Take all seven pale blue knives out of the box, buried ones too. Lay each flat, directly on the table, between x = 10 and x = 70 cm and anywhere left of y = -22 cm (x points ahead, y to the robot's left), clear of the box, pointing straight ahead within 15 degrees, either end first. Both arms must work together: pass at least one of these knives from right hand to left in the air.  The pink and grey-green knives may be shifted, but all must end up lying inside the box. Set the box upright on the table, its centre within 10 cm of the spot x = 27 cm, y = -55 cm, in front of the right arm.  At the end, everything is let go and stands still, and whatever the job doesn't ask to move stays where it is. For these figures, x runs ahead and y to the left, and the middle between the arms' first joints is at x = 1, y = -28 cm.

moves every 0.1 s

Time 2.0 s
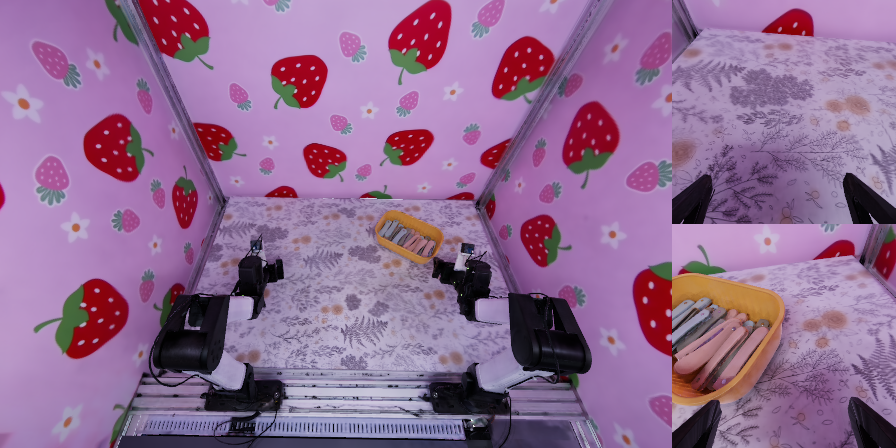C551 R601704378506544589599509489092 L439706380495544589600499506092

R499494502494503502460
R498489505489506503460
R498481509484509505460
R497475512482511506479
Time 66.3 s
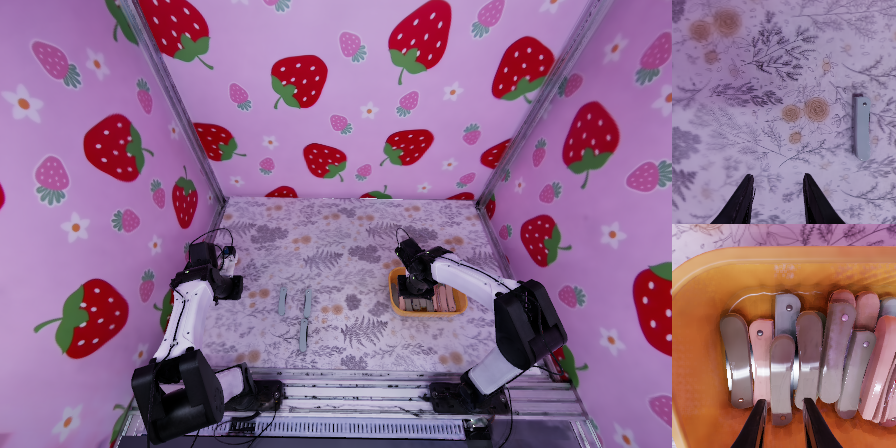C551 R563710351507598517600493498026 L424696345503592540600498497034

R498489505505500505500
R498489504504500505500
R498489503504501505500
R498489503504501505500
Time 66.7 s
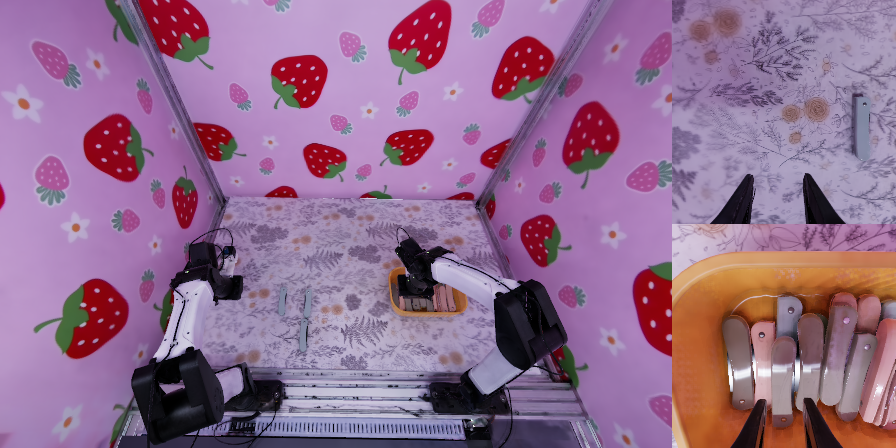C551 R563710351506598518600494499026 L424696345503592540600498497034

R498489503504501504500
R498490503504501504500
R499494502502500502500
hold
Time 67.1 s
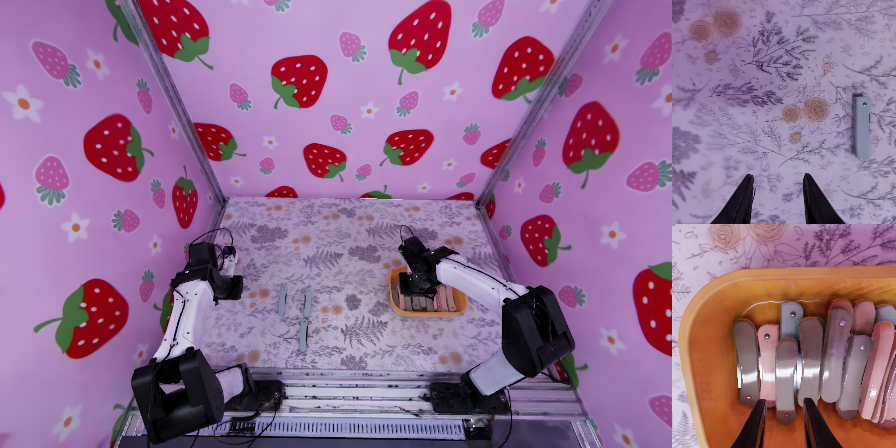C551 R562707352503598521600497498026 L424696345503592540600498497034

hold
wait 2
R499511498
R499520495
R499526495
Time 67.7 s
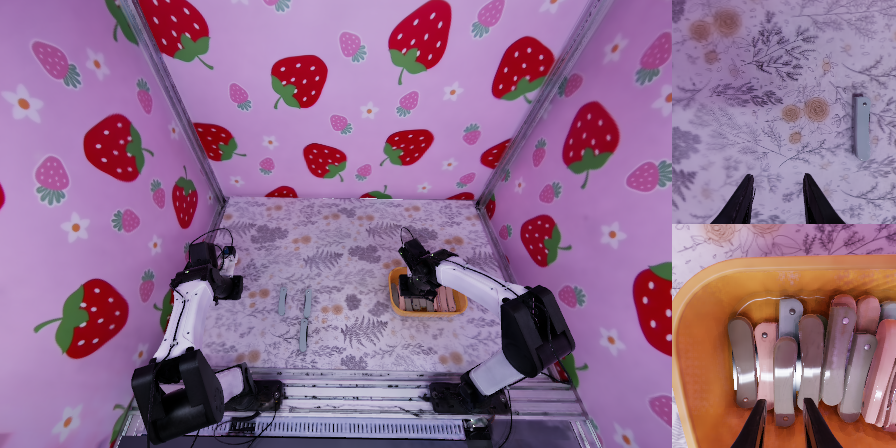C551 R563710350503598521600497498026 L424696345503592540600498497034

R498527497
R497524503
R496524504
R496517504
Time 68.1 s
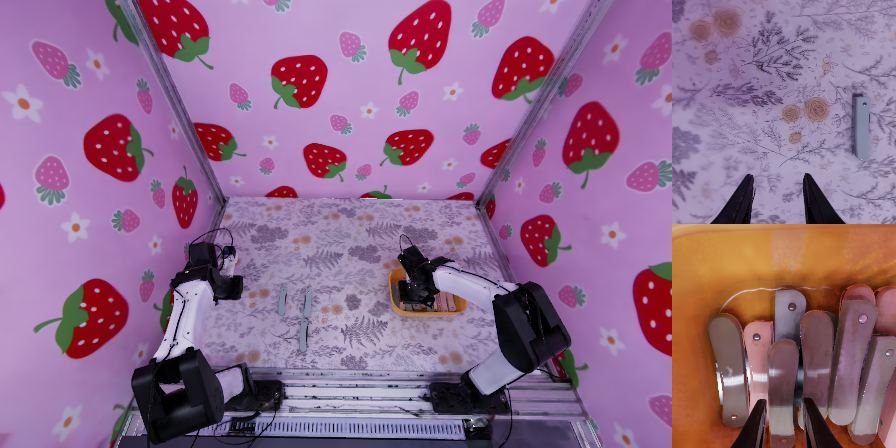C551 R563716350503598521600497498026 L424696345503592540600498497034

R497511503
R497506502
R498506500
R495506500
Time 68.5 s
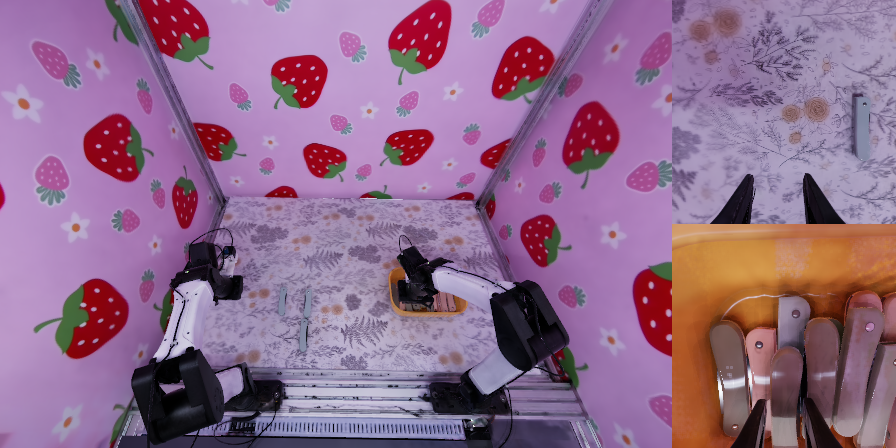C551 R563717351503597522600498498026 L424696345503592540600498497034

R492506499
R489505500
R487502502
R486501504
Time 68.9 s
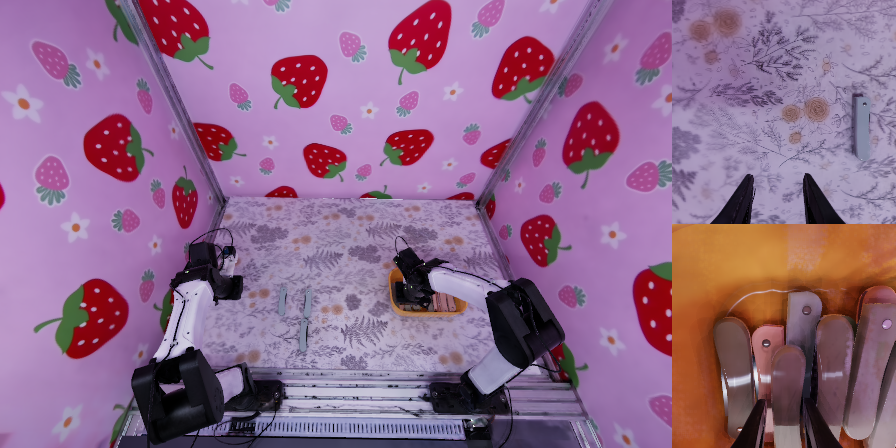C551 R561718350503598521600497498026 L424696345503592540600498497034

R485501504
R488501503
R492501502
R495500502
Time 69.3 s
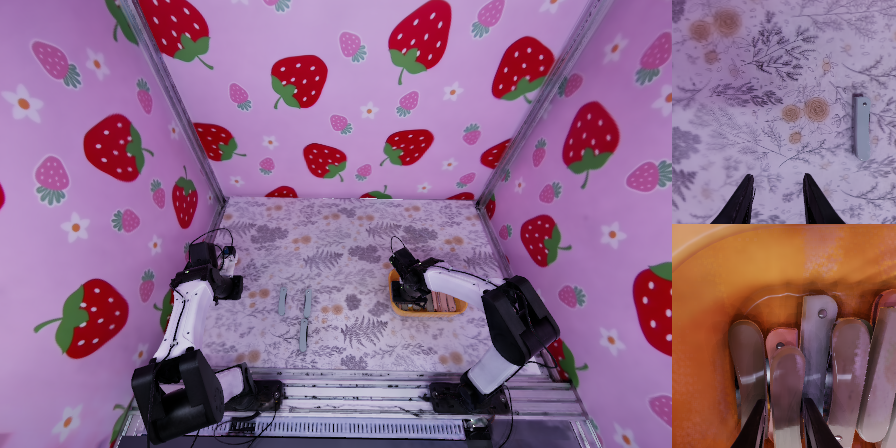C551 R559719351503598521600497498026 L424696345503592540600498497034

R495500502
R495489502
R495478502
R502474506501499500500
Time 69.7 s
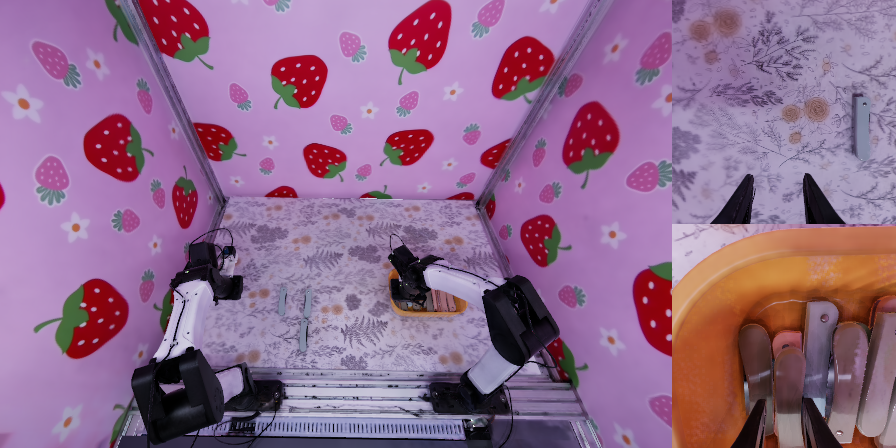C551 R558716352503598522600497498026 L424696345503592540600498497034

R511474507
R516480506
R516483507
R511487507
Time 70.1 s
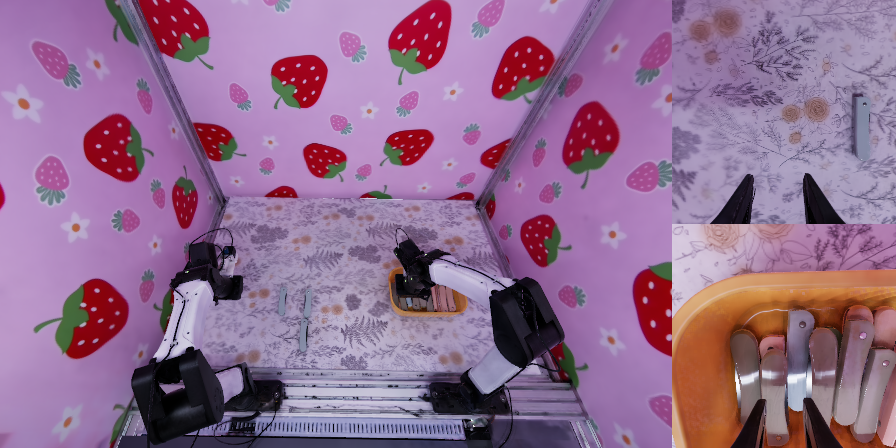C551 R561713353504598521600497497026 L424696345503592540600498497034

R508488506
R507488507503499501500
R508487508503499501500
R507487509503499501500
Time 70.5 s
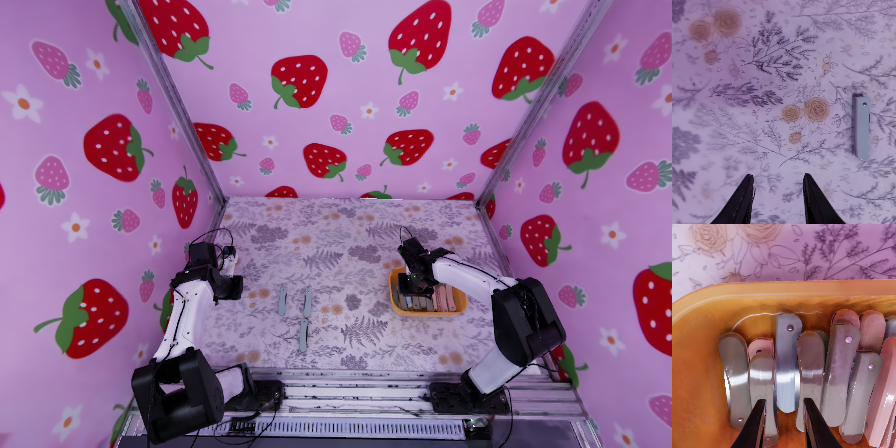C551 R564712354504598521600496498026 L424696345503592540600498497034

R505488507503499501500
R502488506503499501500
R500489505503499501500
R500489504503499502500
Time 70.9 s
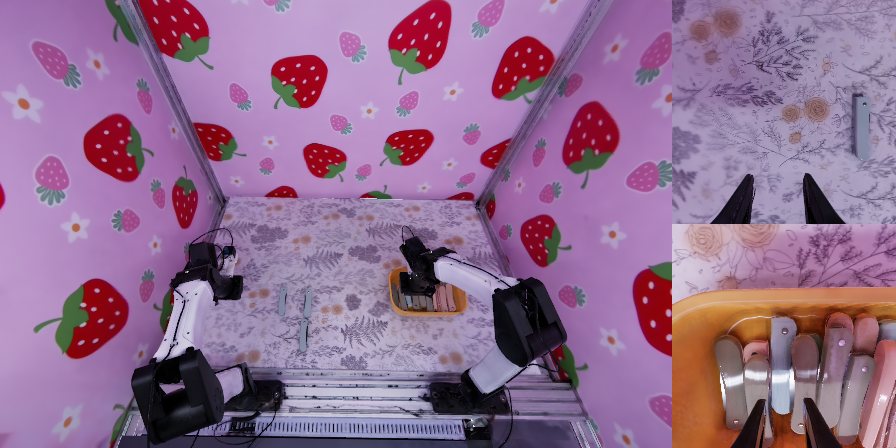C551 R565712355504598521600496498026 L424696345503592540600498497034

R500489504503499502500
R500489504503500501500
R501491504
R500494503
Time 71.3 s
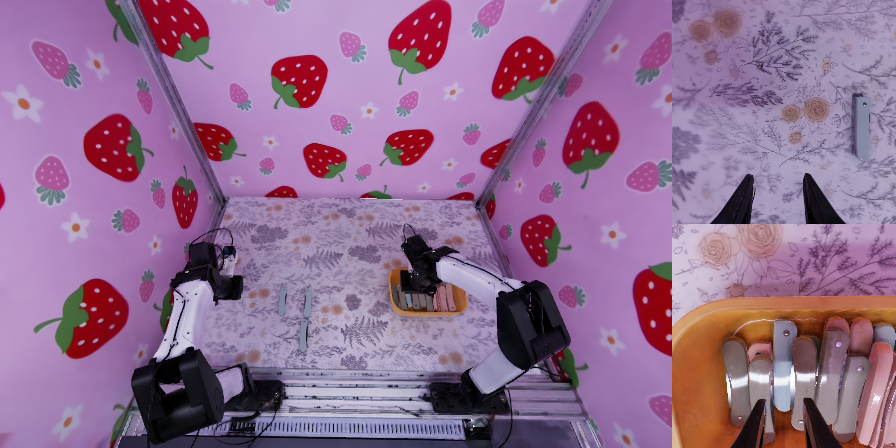C551 R564710356503597523600498499026 L424696345503592540600498497034

R501498501
hold
hold
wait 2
R501503512501501500506
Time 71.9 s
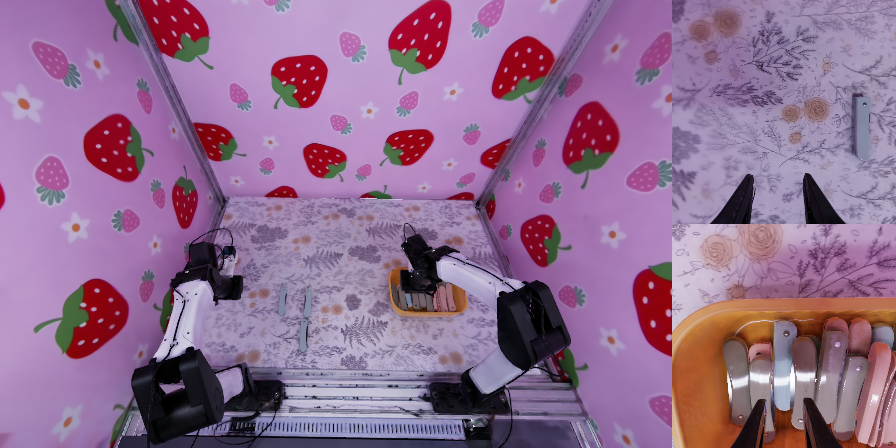C551 R564709356503597523600498498027 L424696345503592540600498497034

R502507523501501500506
R501512534501502500500
R500519538
R499525529
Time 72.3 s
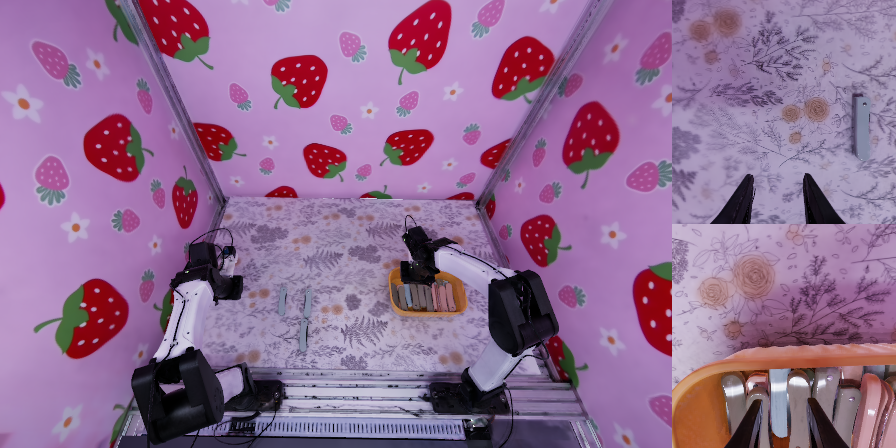C551 R566711365503597524600498496031 L424696345503592540600498497034

R498526520
R497526510
R496526506
R497522504
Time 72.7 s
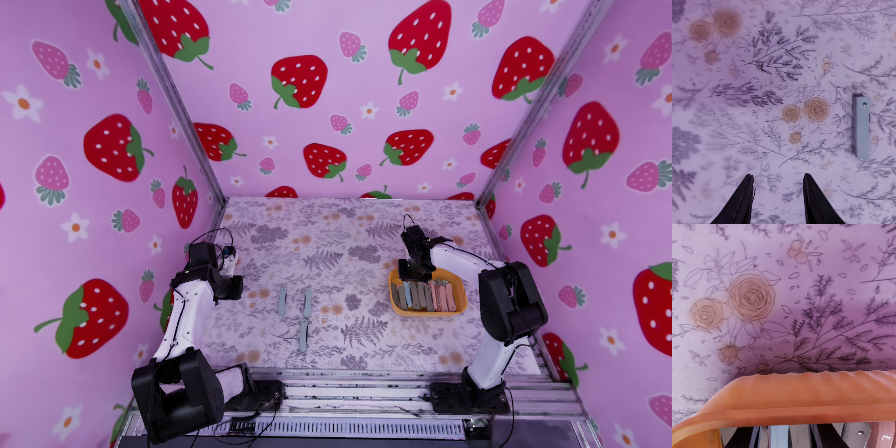C551 R566714369503597526600498496031 L424696345503592540600498497034

R498520500
R500518492
R500518487
R500517487
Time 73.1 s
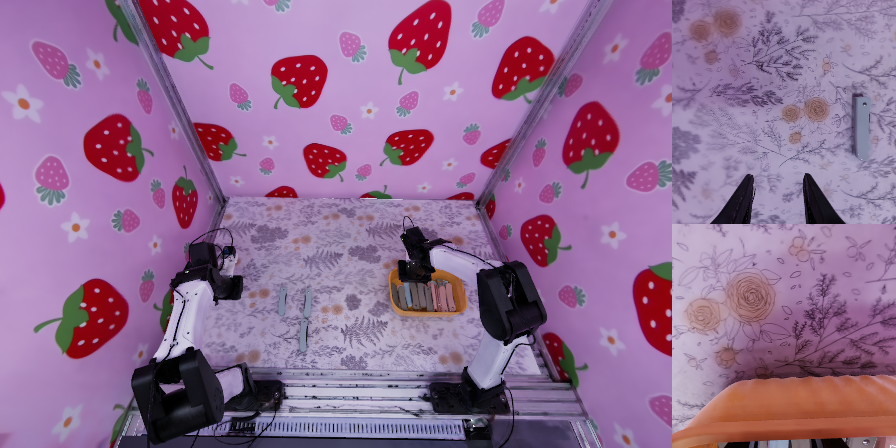C551 R566717368503597525600497496031 L424696345503592540600498497034

R499513490
R498510499
R498511503
R498515503
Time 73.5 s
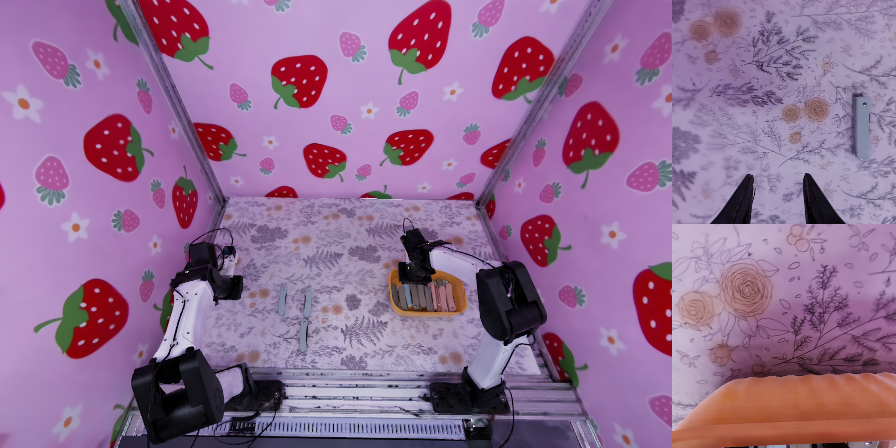C551 R566717368503597525600497496031 L424696345503592540600498497034

R497518503
R498518501
R498517500
R499515499
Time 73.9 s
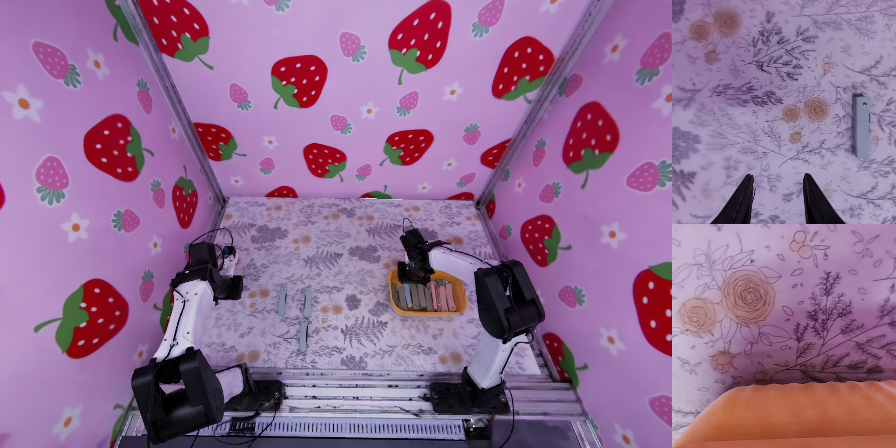C551 R566718369503597526600498496031 L424696345503592540600498497034

R499515498
R499515497
R499515497
R499513497498500500469
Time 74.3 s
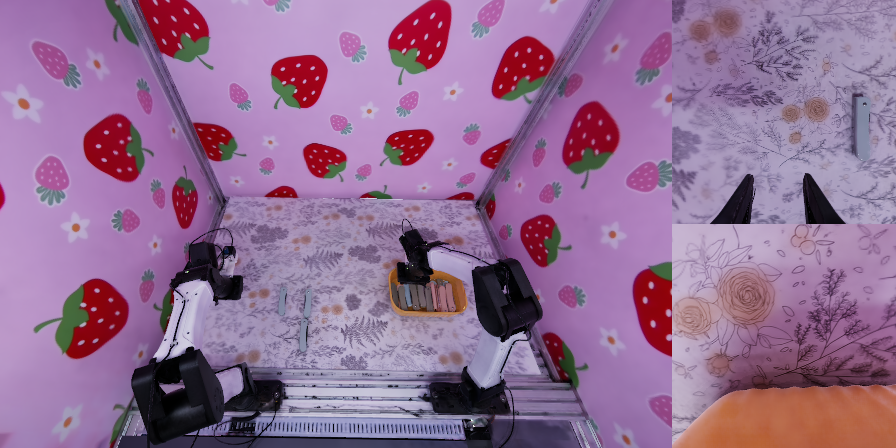C551 R566720369503597525600497496026 L424696345503592540600498497034

R499509498499500500469
R499505497500500500479
R499505497500500500479
R500505497500500500480
R500505498
R500505497
R499496497
R499488496
R500472492
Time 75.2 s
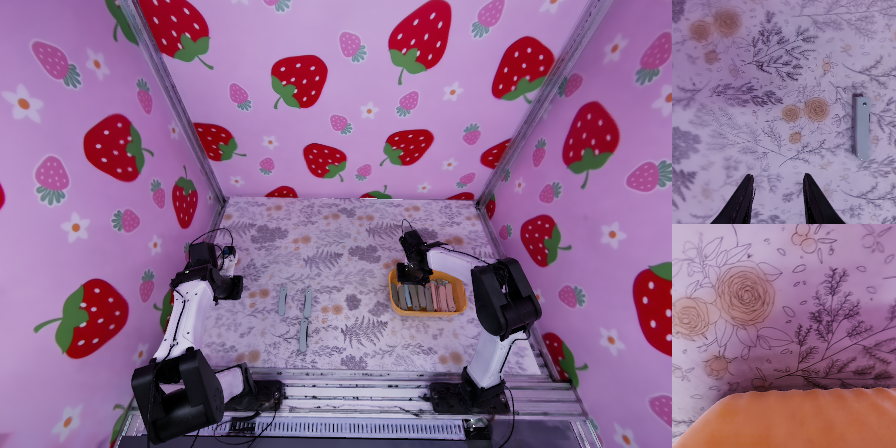C551 R566720369503597525600497496021 L424696345503592540600498497034

R500456489
R500444488
R500438489
R500453490
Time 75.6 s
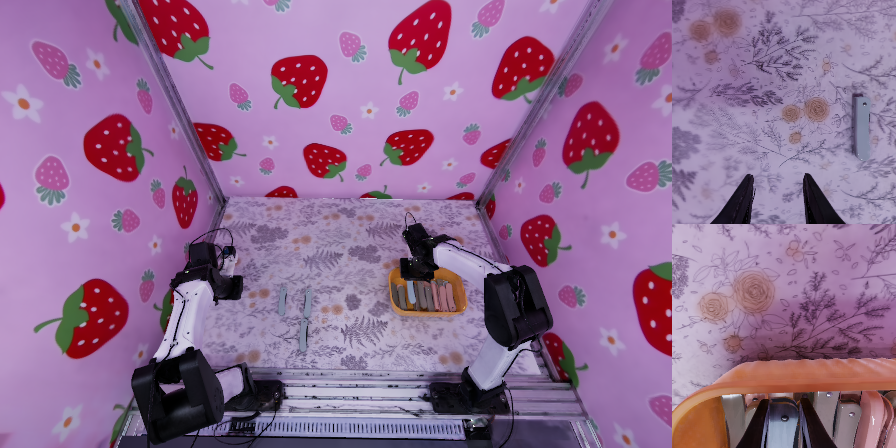C551 R566709367503597525600498496021 L424696345503592540600498497034

R499471490
R500484491
R499487494
R498486497
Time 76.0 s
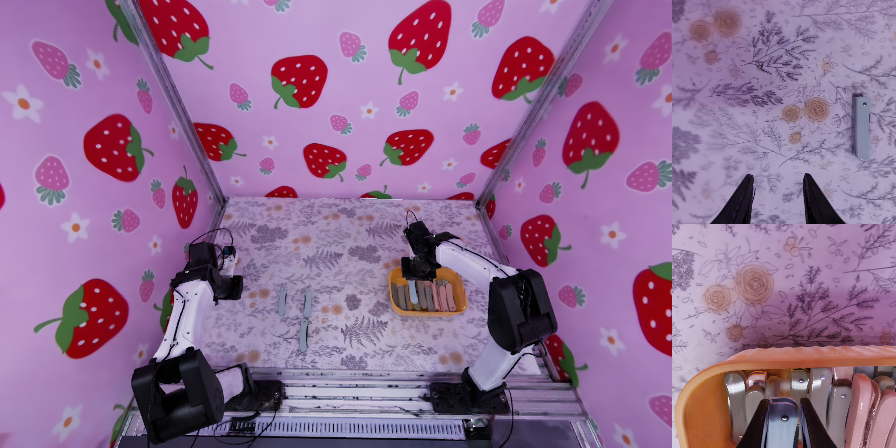C551 R566707365503597523600497496021 L424696345503592540600498497034

R498486498
R498486500
R499488501
R500492502
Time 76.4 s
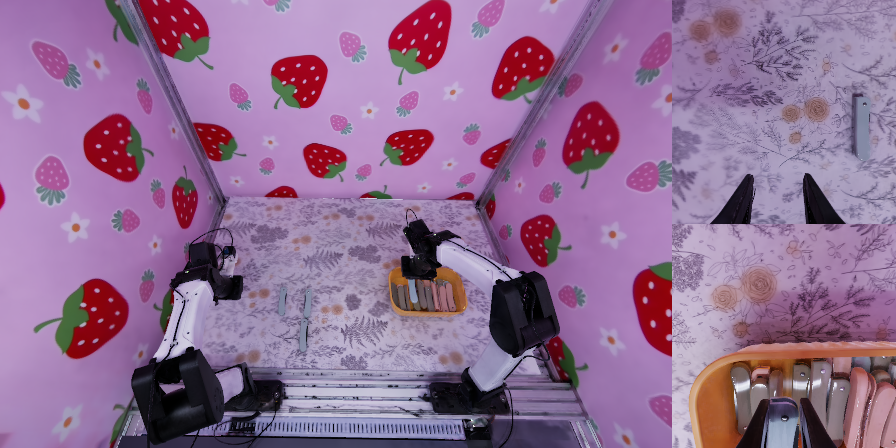C551 R566704365503597524600498496021 L424696345503592540600498497034

R501497501
hold
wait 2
R486499494
R473498487
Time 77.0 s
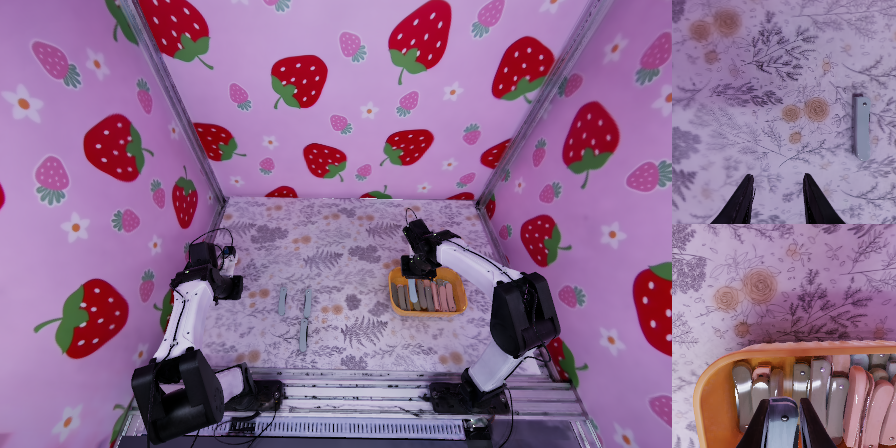C551 R564703364504597525600497496021 L424696345503592540600498497034

R470498486
R468497485
R469496486
R465495485
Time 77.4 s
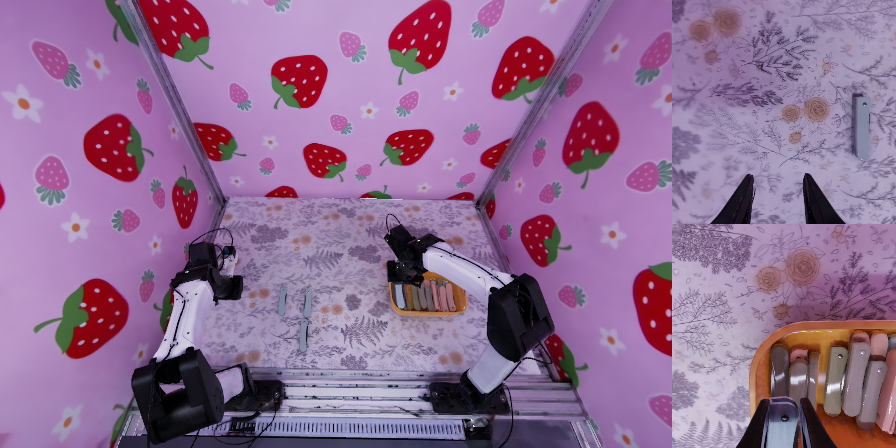C551 R552701359503597526600498499021 L424696345503592540600498497034

R474498488
R475503488498503499490
R474508486497503498490
R467511483497503498490
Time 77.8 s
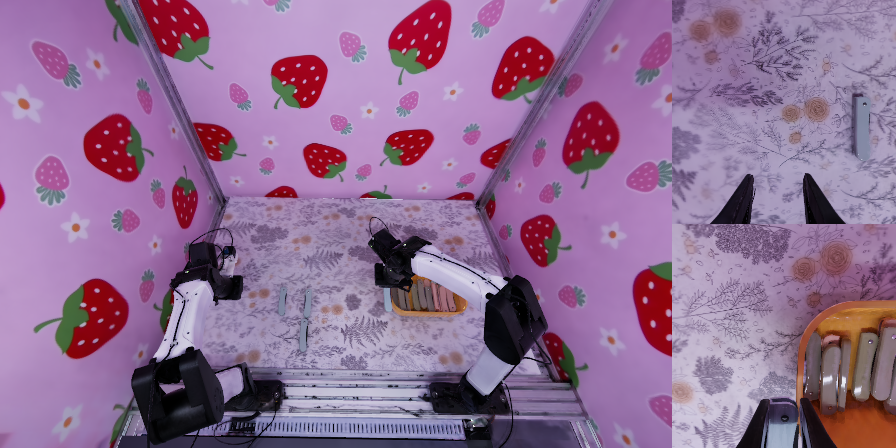C551 R541699355501596527600499499021 L424696345503592540600498497034

R473512485497502498490
R474514486497503497490
R474516486498503497490
R467517484498503497490
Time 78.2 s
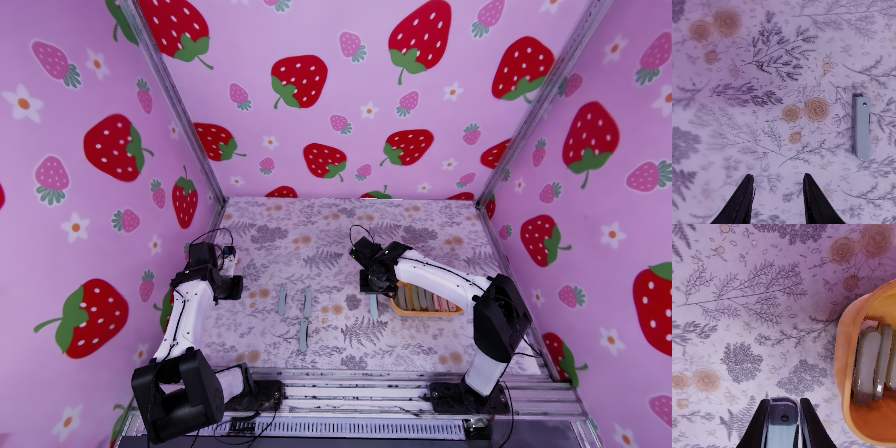C551 R530700350501596527600499500021 L424696345503592540600498497034

R474517486498502497490
R474517488498503497490
R474518488499503497490
R467520485499503497490
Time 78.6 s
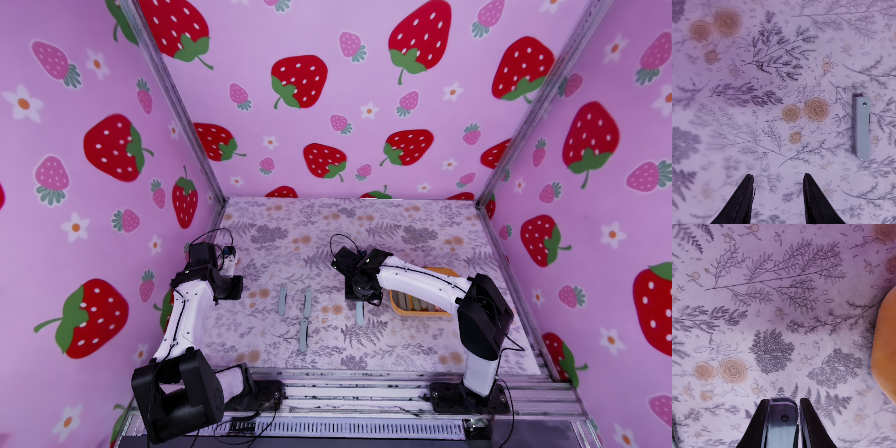C551 R519702346500596527600500500021 L424696345503592540600498497034

R475519487498502497490
R476519487498503496490
R475519488498503496490
R468520485499502496490
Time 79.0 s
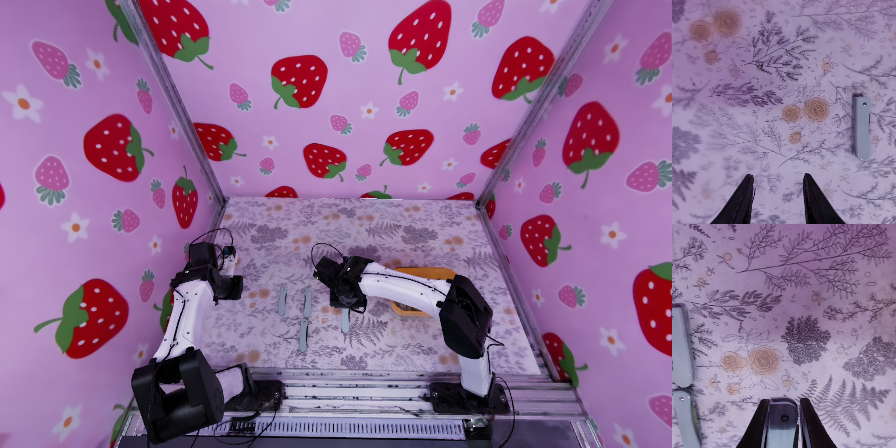C551 R509704342499596527600501499021 L424696345503592540600498497034

R476520485498501496490
R478521485498502495490
R477521486498503495490
R470522485499502495490
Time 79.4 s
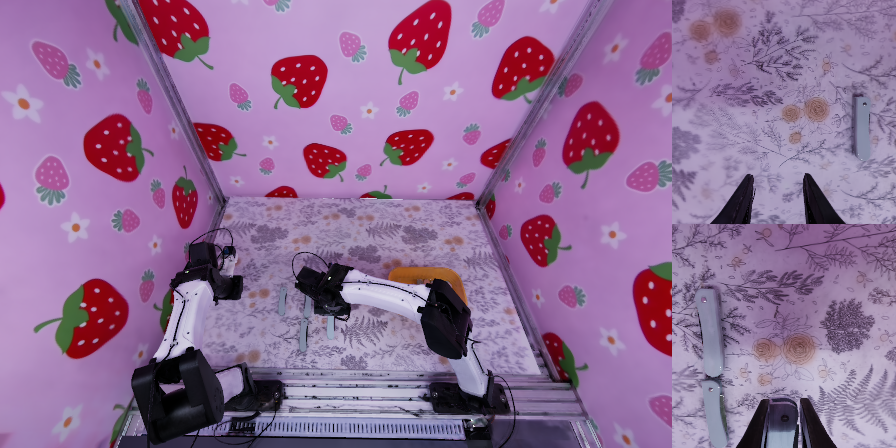C551 R497706337499596527600501500021 L424696345503592540600498497034

R478522485499501495490
R483530485498501494490
R486536488498502494490
R489534494499502494490
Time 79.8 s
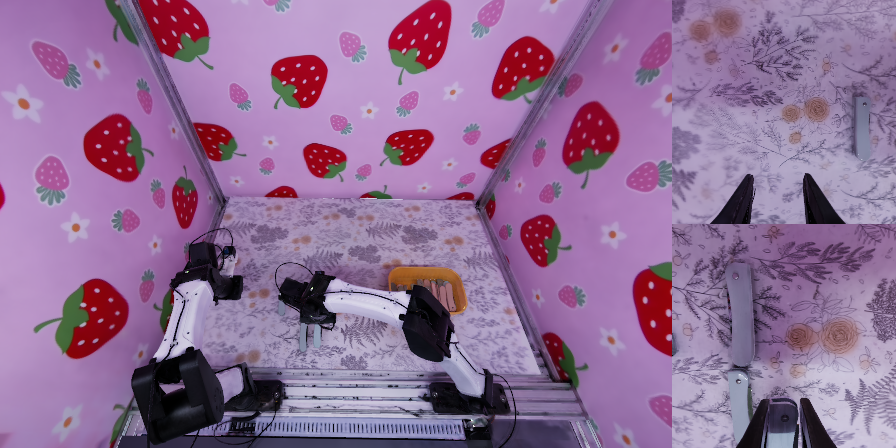C551 R489711333499597526600501500021 L424696345503592540600498497034

R496538495499502494490
R502539498500501495490
R503532501500501496490
R505529501500501496490
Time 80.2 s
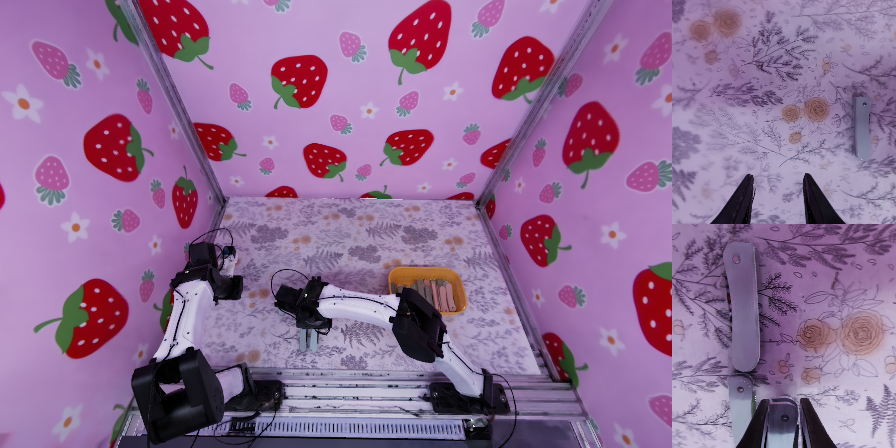C551 R486716331499597526600501499021 L424696345503592540600498497034

R506525500499501495490
R508523500499501495490
R508523500499500494514
R508523500499500494510
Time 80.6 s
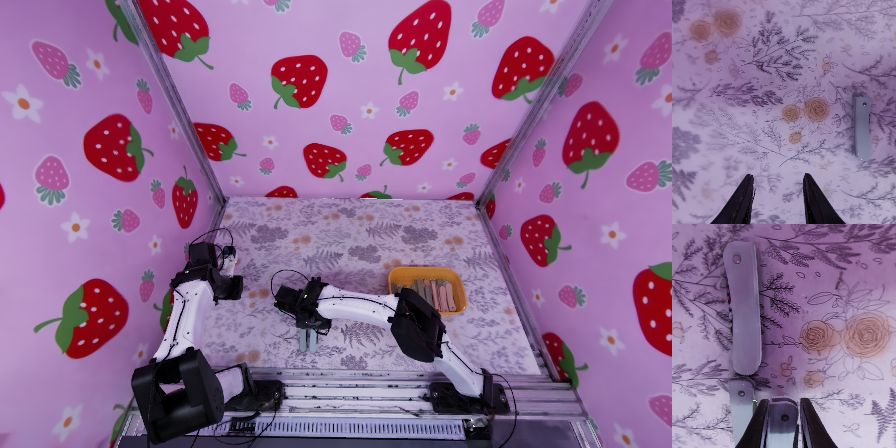C551 R486717332500597526600501499026 L424696345503592540600498497034

R508521500499500494509
R507514500499500496500
R504505500
R505503500
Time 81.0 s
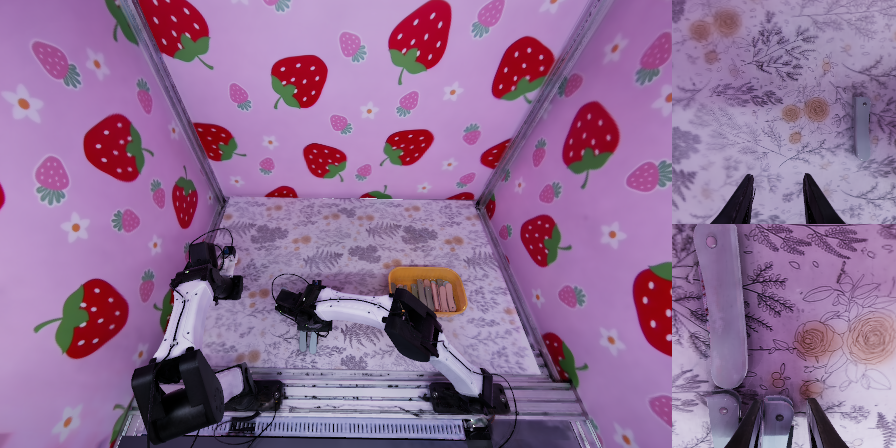C551 R488722331503597525600497499031 L424696345503592540600498497034

R503502500
hold
R500487501
R500475501
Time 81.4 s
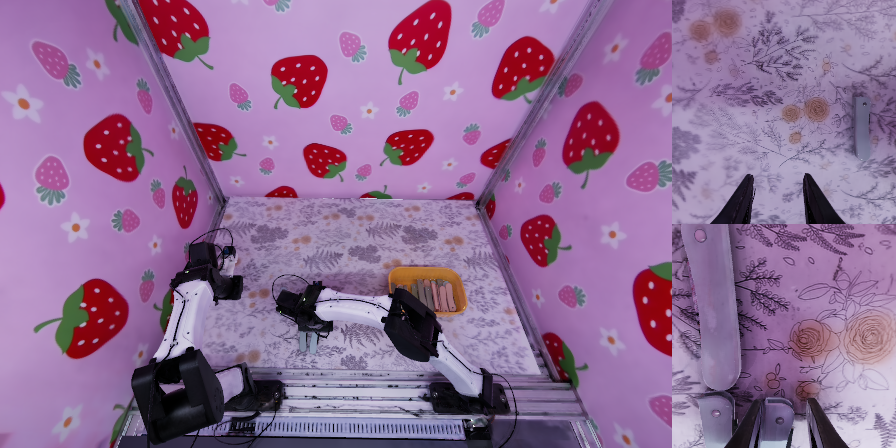C551 R489722331504597525600496499031 L424696345503592540600498497034

R509464502
R516456505
R530459507500500501500
R539460510
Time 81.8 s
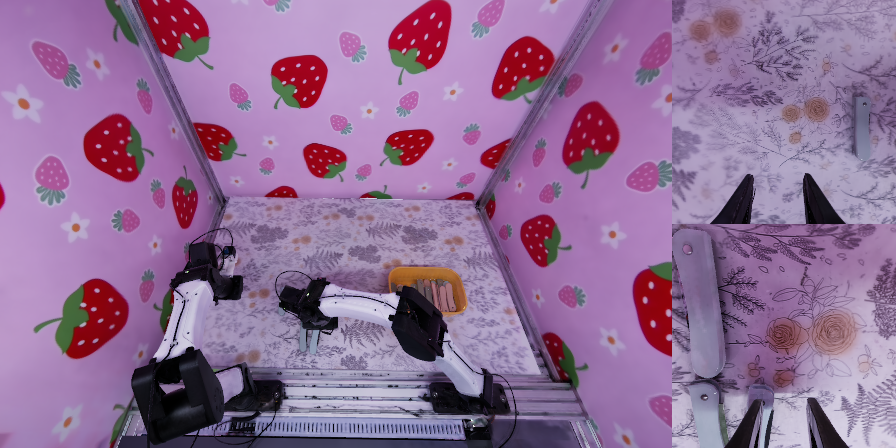C551 R495716332507597524600493499031 L424696345503592540600498497034

R543464511500500502500
R527472508500499503500
R523476508501498504500
R526478508500498504500
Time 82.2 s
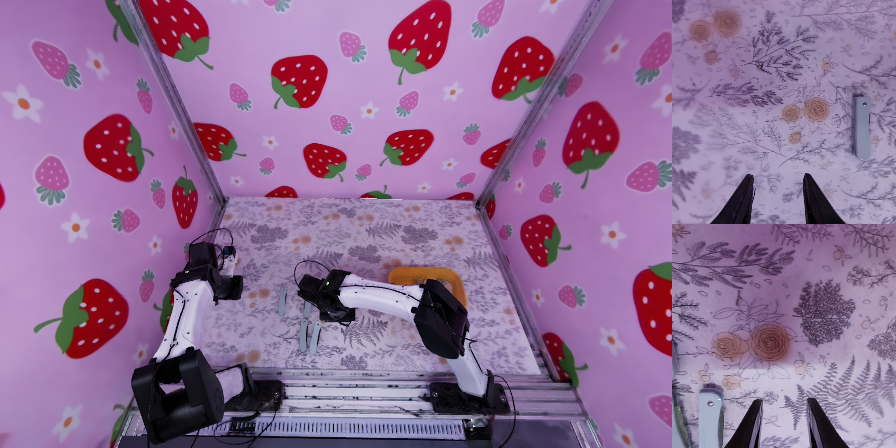C551 R507712334511597523599490498031 L424696345503592540600498497034

R535477508500498504500
R522475508501498506500
R520474509501498506500
R522476508501497506500
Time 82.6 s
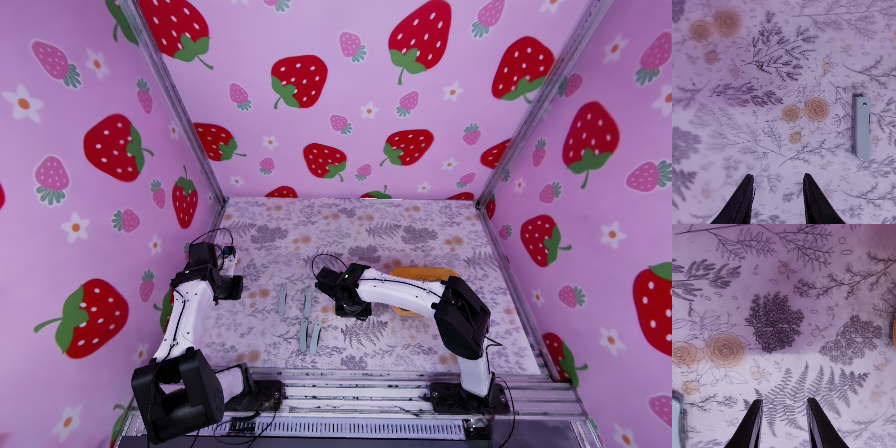C551 R518709337512597522599489497031 L424696345503592540600498497034

R532478507500498505500
R524480506500498505500
R523479508501498506500
R524481507500497505500
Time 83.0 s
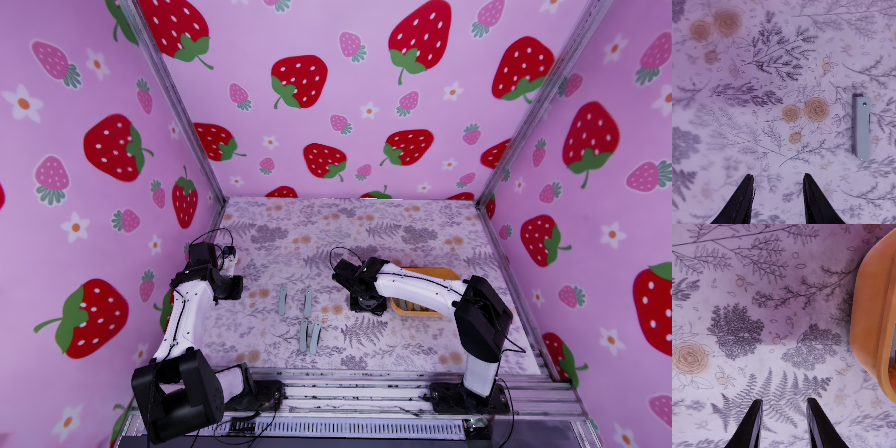C551 R529706339513597521599488497031 L424696345503592540600498497034

R533482506499497504500
R523482506500498505500
R524483506501497505500
R527485505500497505500
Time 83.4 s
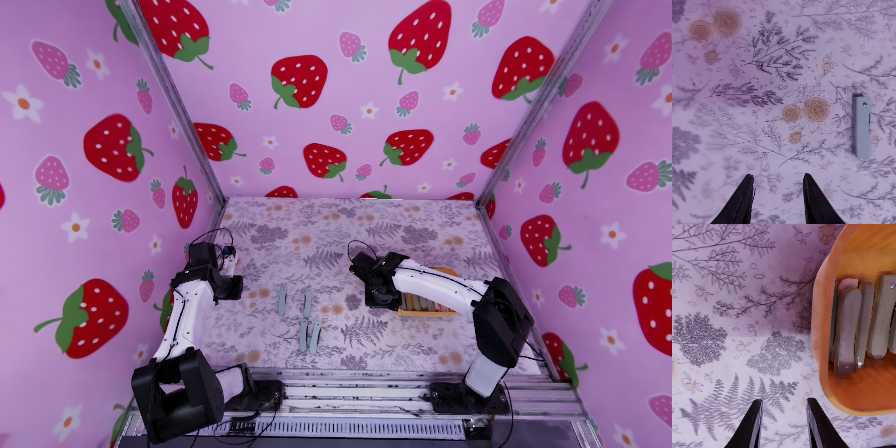C551 R540704341513597520599487497031 L424696345503592540600498497034

R534486506500497504500
R524486507501498505500
R522487507502496505494
R525489507501496505494
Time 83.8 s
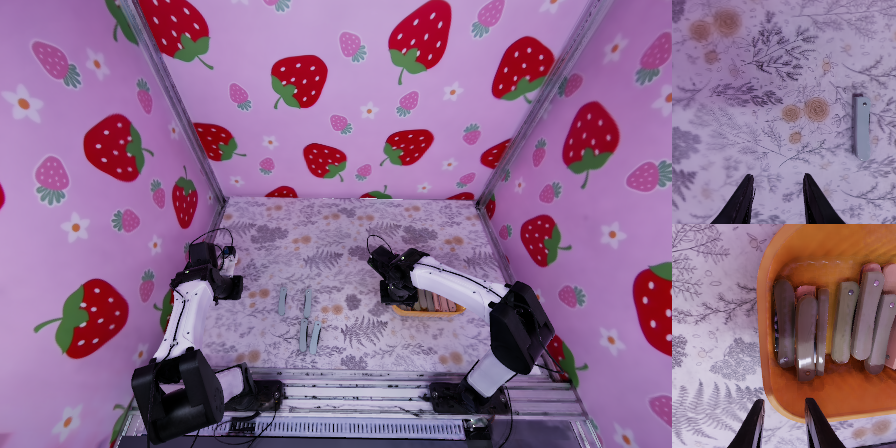C551 R551703343514597518599486497027 L424696345503592540600498497034

R533490507501496505500
R523488508502497505500
R521488508503496505500
R523490509503495505500
